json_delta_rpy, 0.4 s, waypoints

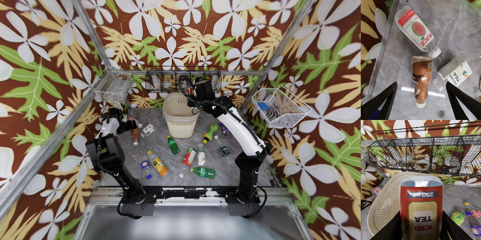R 455 -13 379, 84 23 -50, 20 -97 -11, 54. L 425 450 102, 41 -3 -91, 29 -94 16, 96. Camera -48 64 797, 63 0 -78, 0 -100 0

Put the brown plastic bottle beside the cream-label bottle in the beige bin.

{"right": {"position": {"x": 38.7, "y": 18.3, "z": -17.8}, "rotation": {"roll": 1.5, "pitch": -4.3, "yaw": -5.2}, "grip": 0.14}, "left": {"position": {"x": -0.1, "y": -0.1, "z": 0.0}}}
